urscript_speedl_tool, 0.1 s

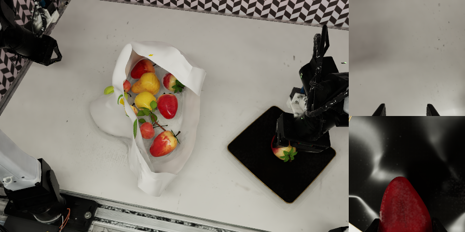R 259 636 322, -16 98 6, 98 17 -12, 47. L -326 565 550, 18 87 45, 93 0 -37, 39. Camera 690, -1 84 54, 100 1 0

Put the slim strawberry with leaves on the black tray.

speedl(in_tool([0.000, 0.000, 0.000, -0.06, -0.06, 0.03]), a=5) # right
rq_move(87) # right
speedl(in_tool([0.000, 0.000, 0.000, 0.00, 0.00, 0.00]), a=5) # left
rq_move(144) # left
